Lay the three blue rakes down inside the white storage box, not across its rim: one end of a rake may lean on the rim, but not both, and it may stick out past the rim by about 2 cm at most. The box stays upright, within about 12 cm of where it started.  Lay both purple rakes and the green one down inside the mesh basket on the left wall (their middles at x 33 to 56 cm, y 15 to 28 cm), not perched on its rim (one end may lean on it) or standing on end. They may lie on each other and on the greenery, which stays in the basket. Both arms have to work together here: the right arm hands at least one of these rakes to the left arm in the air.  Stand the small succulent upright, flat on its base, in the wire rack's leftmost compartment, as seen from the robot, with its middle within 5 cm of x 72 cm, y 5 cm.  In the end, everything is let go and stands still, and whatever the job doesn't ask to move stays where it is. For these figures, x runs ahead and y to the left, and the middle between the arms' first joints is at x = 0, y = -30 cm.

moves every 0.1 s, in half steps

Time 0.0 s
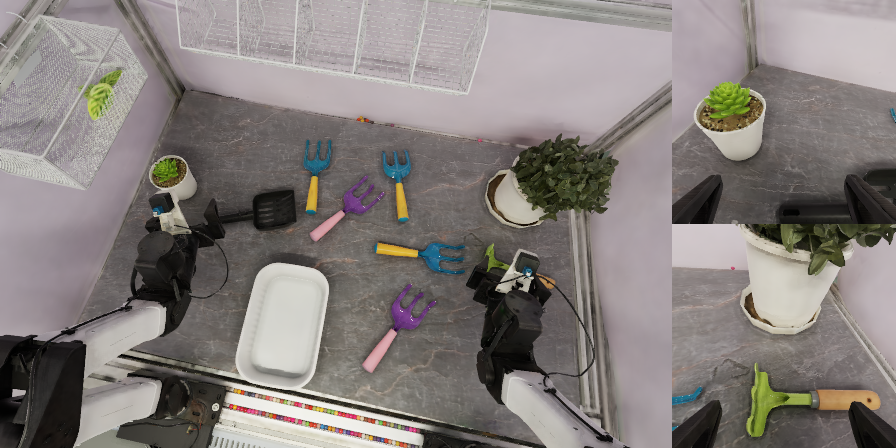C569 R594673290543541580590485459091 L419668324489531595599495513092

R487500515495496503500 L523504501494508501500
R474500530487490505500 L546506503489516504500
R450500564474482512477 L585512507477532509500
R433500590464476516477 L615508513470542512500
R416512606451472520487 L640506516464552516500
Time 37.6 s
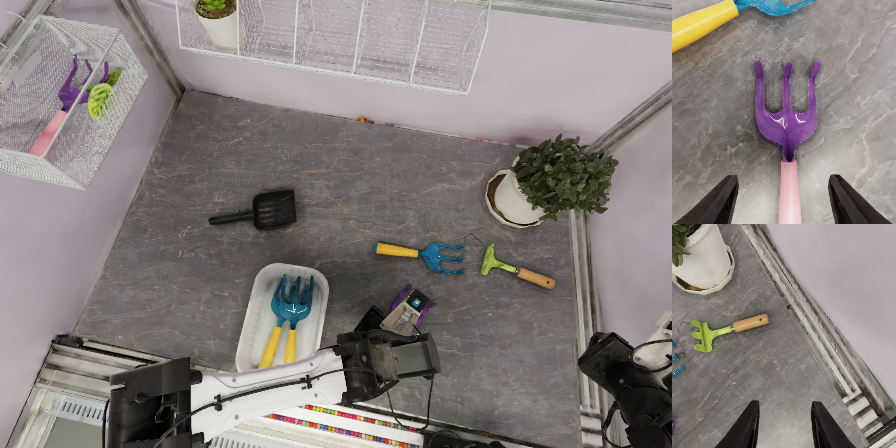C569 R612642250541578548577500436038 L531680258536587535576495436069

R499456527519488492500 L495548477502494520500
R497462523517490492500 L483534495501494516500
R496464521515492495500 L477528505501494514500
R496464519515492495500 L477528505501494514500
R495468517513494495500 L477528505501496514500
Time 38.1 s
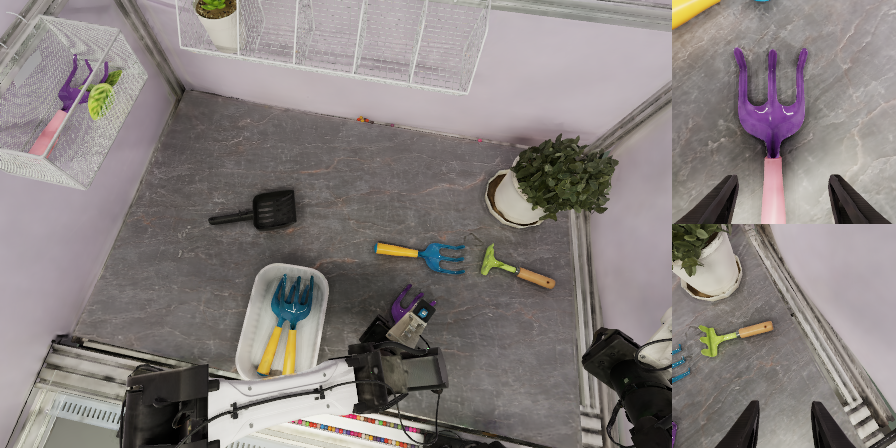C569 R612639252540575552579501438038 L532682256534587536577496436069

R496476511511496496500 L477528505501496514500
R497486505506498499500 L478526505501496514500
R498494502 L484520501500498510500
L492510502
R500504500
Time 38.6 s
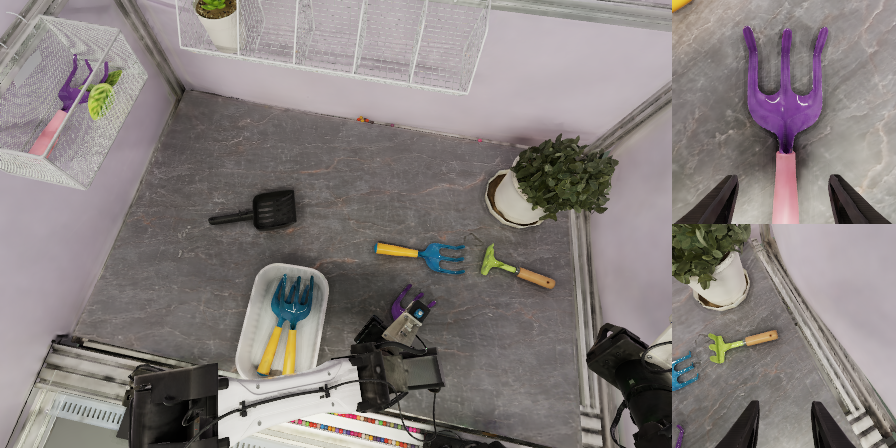C569 R612636253541572556580502440038 L529685256528589536578502437069

R502506498
R502506498
R500506498
R500506500
R500504498
R500504498
hold
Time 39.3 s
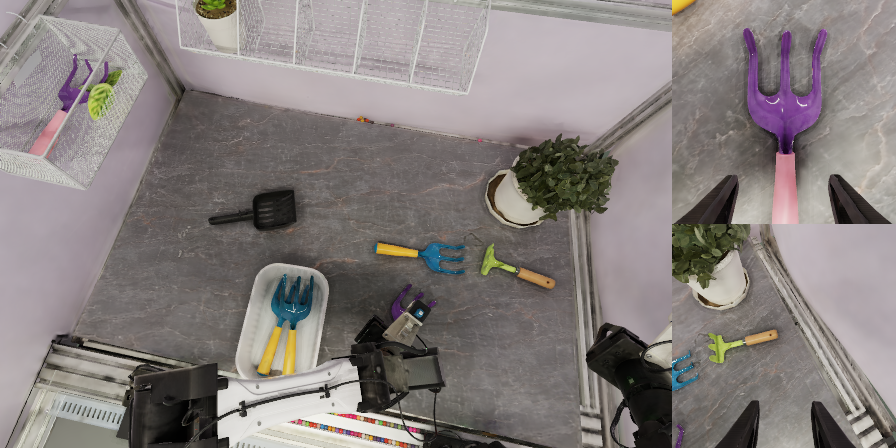C569 R612637253541572556580502439038 L530685256528589536578501437069

hold
R501512506491492498500 L497516496
R503520514484482493500 L494532493
R508538527469466488500 L492548493
R510546537460452484500 L489564494
R513552544455440479500 L489560494
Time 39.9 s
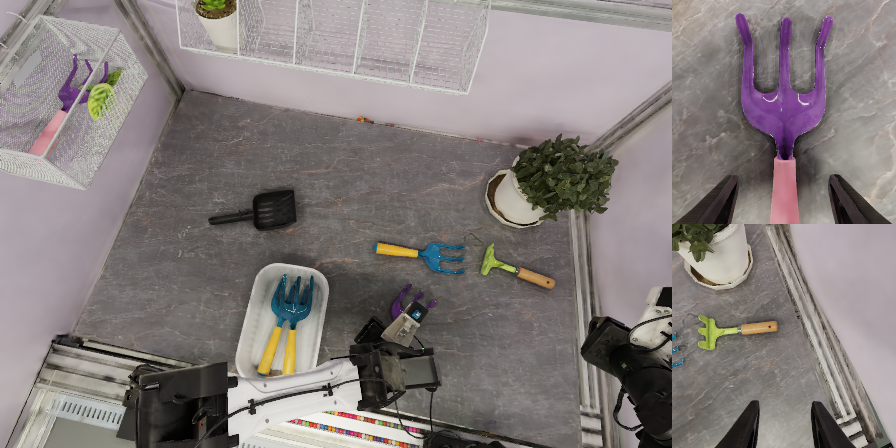C569 R613643257534580550588492453038 L529690256528589536578501437069

R514556546452432477500 L493546495
R514558548450426478530 L495532495
R517558550451422480530 L497526496
R518560547453420481516 L493522495
R517564541452418484500 L489522496
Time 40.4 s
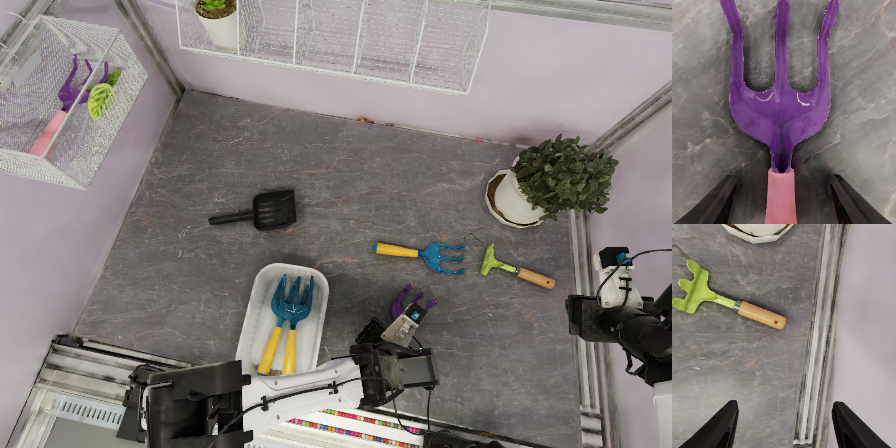C569 R617656269523590537597475500067 L530694256529588537578500437069

R512566538452416487500 L487518495
R510568539453414491500 L487518495
R509572535454414493500 L485516495499500504460
R509574531454412497500 L485516495499500504460
R505576525455412501500 L487512495498500502460
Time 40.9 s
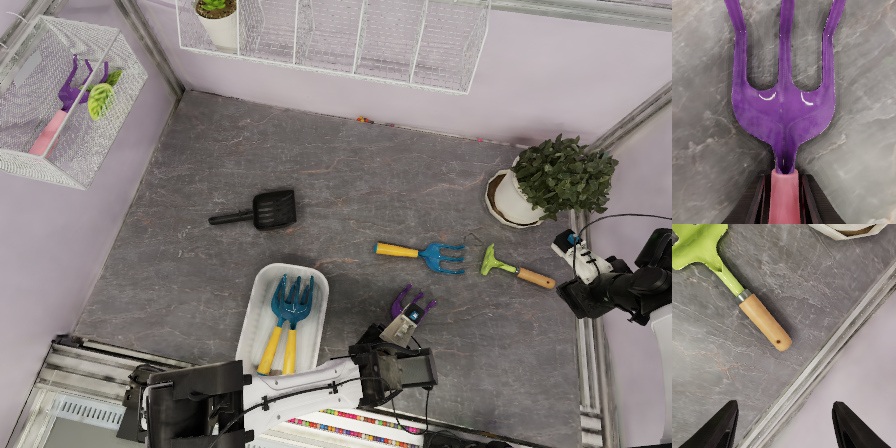C569 R621669280513597522582477552067 L530694256529588538578501438026

R503578522456410505500 L491510494496500503470
R499576516459414509500 L490510492496500503479
R494574511459416511500 L490508490495500503482
R490560500466430511500 L490482490495502503482
R486550491470442512500 L488458492495502503482
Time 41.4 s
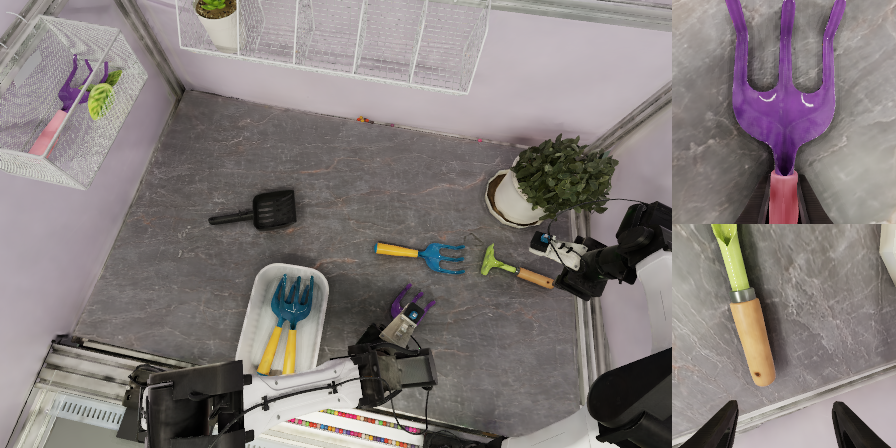C569 R624681289504600509550490586067 L530694256529588538579501438020

R481532479476462511500 L471418498494504501490
R481520475479476508500 L455380501494506499490
R480514474483486508500 L429336513496508491490
R480514474485492507500 L409310525499512484490
R483516475485494507500 L386304530499514484490
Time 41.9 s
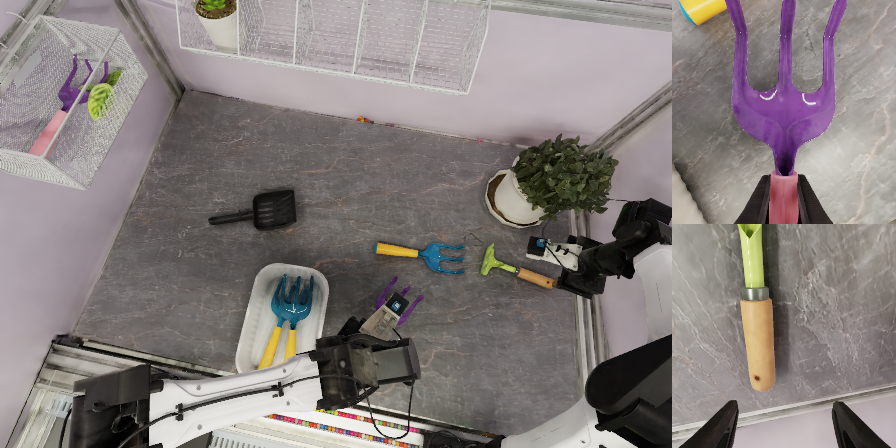C569 R624683289502600505539494592067 L517673258531589534578497437020

R483516475485496507500 L377308530501516484490
R485514479487496507500 L372316525501516487490
R488512484491498506500 L365324520502516489490
R494506491495498503500 L363326519504512491490
R497502496 L368316522507508486490
